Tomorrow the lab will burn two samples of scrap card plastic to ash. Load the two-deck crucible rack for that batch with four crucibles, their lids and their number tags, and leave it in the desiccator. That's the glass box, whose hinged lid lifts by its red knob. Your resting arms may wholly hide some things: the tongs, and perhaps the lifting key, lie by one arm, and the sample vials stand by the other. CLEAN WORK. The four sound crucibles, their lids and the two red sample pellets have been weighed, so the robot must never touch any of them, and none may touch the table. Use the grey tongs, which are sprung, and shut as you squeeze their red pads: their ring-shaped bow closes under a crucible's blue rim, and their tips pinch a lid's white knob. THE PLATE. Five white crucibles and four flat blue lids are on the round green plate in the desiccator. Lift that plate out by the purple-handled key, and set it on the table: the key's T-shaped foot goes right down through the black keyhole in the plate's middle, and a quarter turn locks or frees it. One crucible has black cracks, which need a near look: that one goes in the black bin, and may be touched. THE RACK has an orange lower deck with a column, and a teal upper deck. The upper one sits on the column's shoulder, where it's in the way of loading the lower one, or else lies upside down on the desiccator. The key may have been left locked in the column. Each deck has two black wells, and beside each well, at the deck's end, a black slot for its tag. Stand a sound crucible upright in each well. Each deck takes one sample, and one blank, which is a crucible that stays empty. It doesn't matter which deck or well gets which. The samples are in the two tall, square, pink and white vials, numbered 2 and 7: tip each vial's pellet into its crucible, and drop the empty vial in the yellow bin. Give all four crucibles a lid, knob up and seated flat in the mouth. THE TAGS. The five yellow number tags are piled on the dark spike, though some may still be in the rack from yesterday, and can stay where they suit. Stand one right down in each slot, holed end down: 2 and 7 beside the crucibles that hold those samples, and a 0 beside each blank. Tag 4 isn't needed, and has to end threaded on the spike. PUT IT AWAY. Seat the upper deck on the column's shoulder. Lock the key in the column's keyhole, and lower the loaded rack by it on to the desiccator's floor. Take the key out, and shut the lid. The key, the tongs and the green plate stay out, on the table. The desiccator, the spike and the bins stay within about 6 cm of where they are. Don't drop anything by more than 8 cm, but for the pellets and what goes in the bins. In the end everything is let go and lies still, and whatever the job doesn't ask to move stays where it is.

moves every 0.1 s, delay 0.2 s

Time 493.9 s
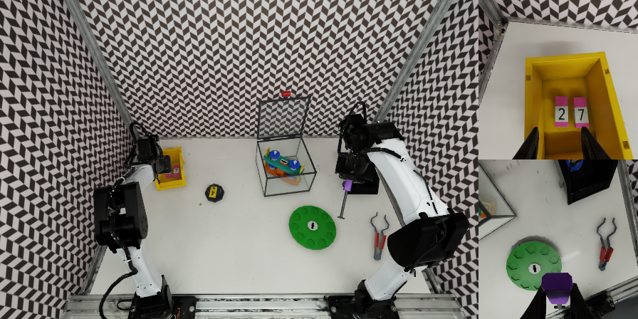C551 R590668361519597515592488462021 L422698407491572569599500513042

R507527467483493510490
R505528469484492510490
R503531468485492511490
R505537464482492512490
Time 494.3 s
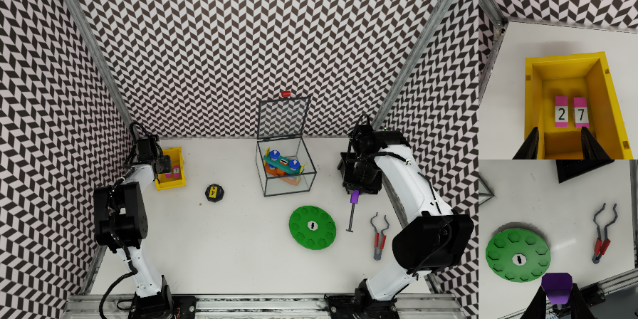C551 R596676354514599503593488466021 L422698407491572569599500513042

R503528470485493511490
R501529473486493511490
R500534473486493511490
R502542468483493512490
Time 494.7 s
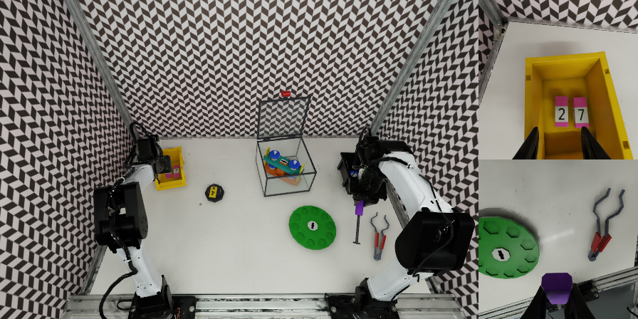C551 R601685348509599492595489470021 L422698407491572569599500513042

R500534472485494511490
R498536476485494511490
R496541478485494511490
R497548475483495512490
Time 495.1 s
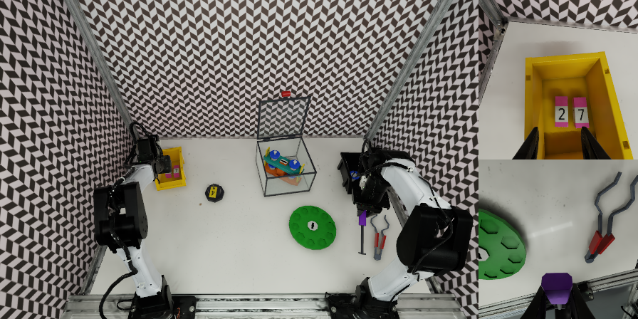C551 R605694343506599484596490474021 L422698407491572569599500513042

R496539476485496511490
R493535480487496511490
R490532483489496510490
R489532482488497510490
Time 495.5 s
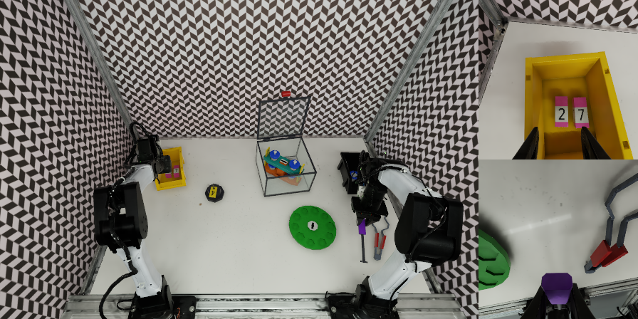C551 R607705340504597475597491478021 L422698407491572569599500513042

R489531480488498510490
R490525480489499510490
R489521480489499510490
R488516479490499510490
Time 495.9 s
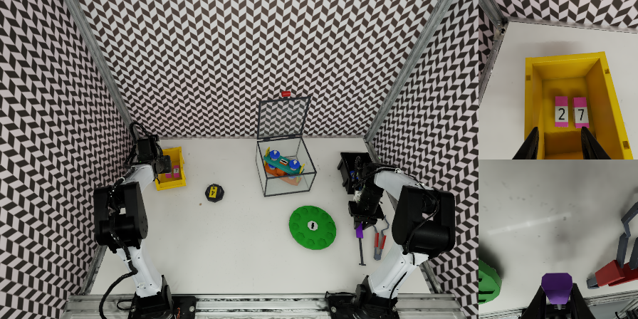C551 R608714340503596472598491481021 L422698407491572569599500513042

R487515479490499510490
R486514478490499509490
R486514478490499509490
R486515477490499509490
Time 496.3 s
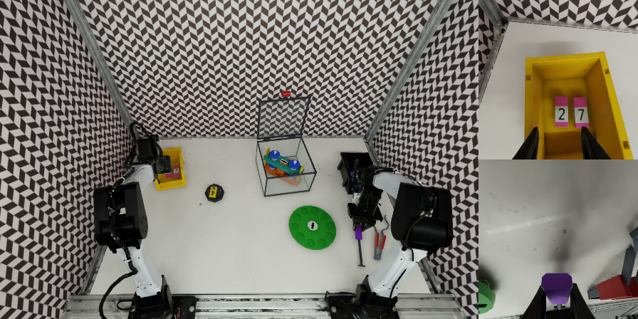C551 R609717340502596471598492481021 L422698407491572569599500513042

R486514477490499509490
R486511478490500509490
R486509478490500509490
R486509478490500509490
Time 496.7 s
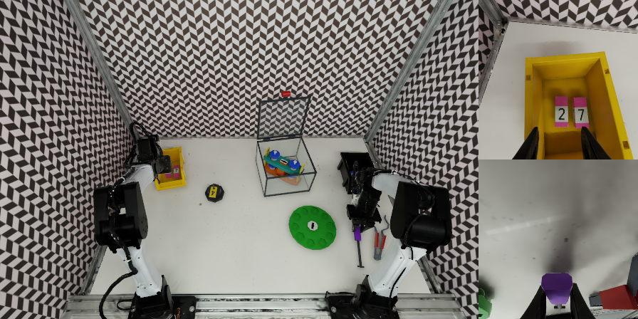C551 R609719340502596471598492482021 L422698407491572569599500513042

R486509478490500509490
R486509478490500509490
R486508478490500509490
R488506481491500508490
R491501487494500506490
R494499492497500504490
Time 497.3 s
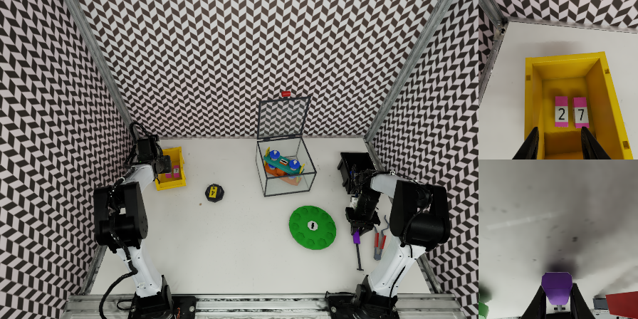C551 R607722337499594467598495482021 L422698407491572569599500513042

R496499494498500502490
R499498496
R499498496
R500498497
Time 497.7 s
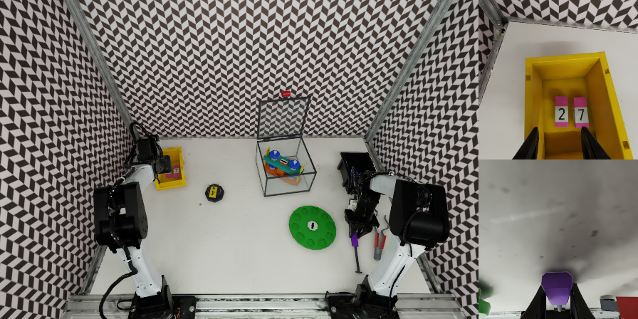C551 R605722335495593464598498482021 L422698407491572569599500513042

R501499498
R501499500
hold
hold
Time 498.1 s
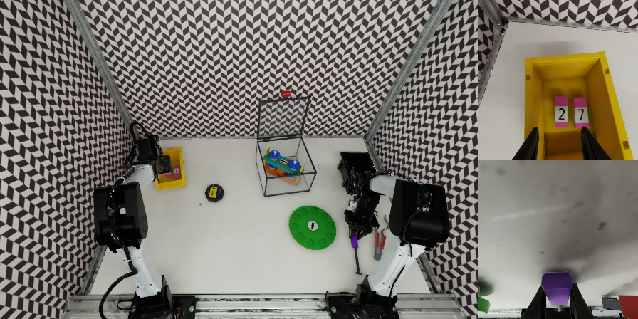C551 R605722334494593463598499482021 L422698407491572569599500513042

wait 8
R501499501500500500521
R501499501500500500521
R500499501500500500517
hold
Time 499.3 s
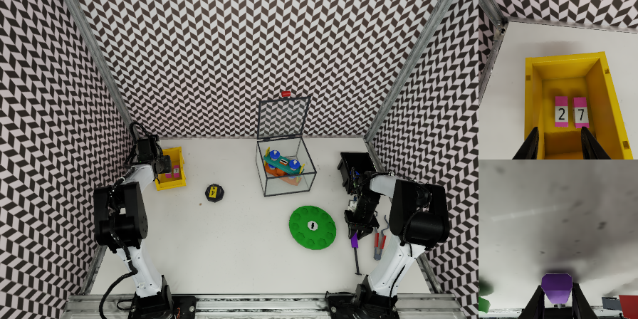C551 R605722334494593463598499482032 L422698407491572569599500513042

R501499502
R501500502
R500485503504500500500
R500471504507499500500
R499465506515498499500
R498466508522497500500
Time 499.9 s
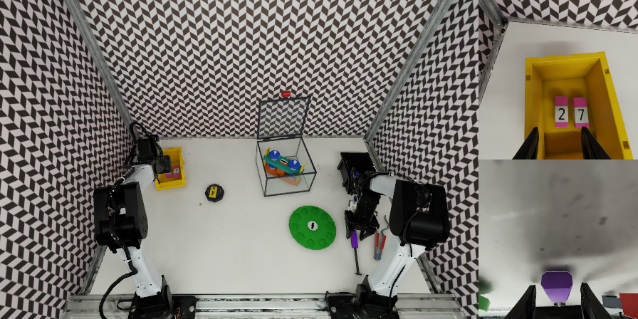C551 R605721334494593463598499482041 L422698407491572569599500513042

R495471509525497500500
R493478510525497501500
R490479517526496501500
R488478522528496502500
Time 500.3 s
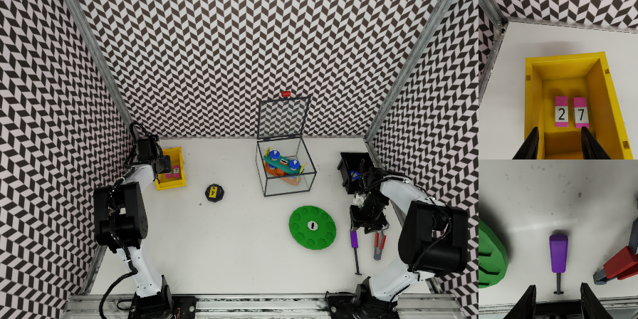C551 R605709335497599483599500484041 L422698407491572569599500513042

R486475527529496502500
R482472531530495502500
R478469537530495501500
R476467540531495502500
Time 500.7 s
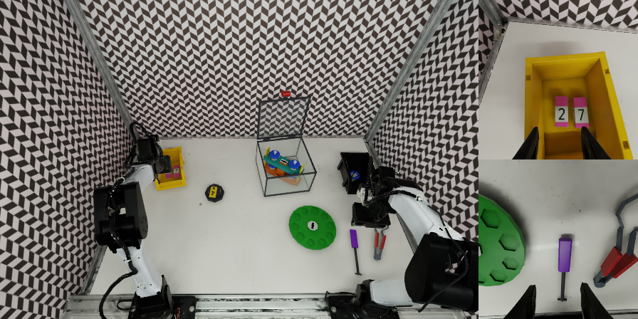C551 R603700339498600509599503487041 L422698407491572569599500513042

R474464544531497502505
R474461546531498502505
R471457551532498502500
R471453555533498502500
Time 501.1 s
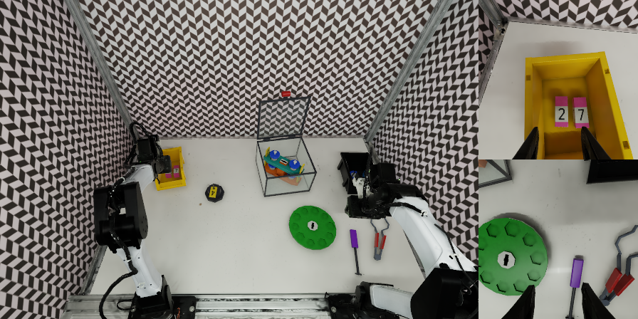C551 R596690347498594534600505495044 L422698407491572569599500513042

R469445562535499502500
R478453551528501502500
R477446555530501502500
R474445559530501502500
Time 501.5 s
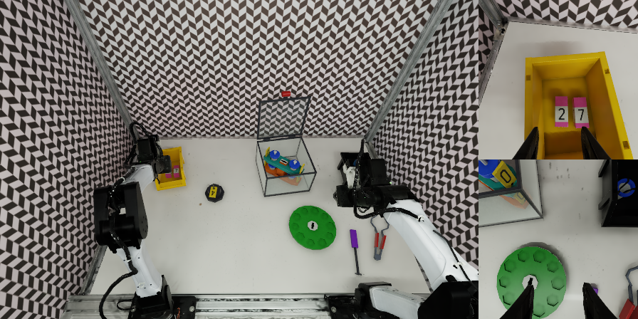C551 R586681358494584555600506502045 L422698407491572569599500513042

R466440566532500502500
R474450554527501503505
R474447554527501504505
R472443556528501504500
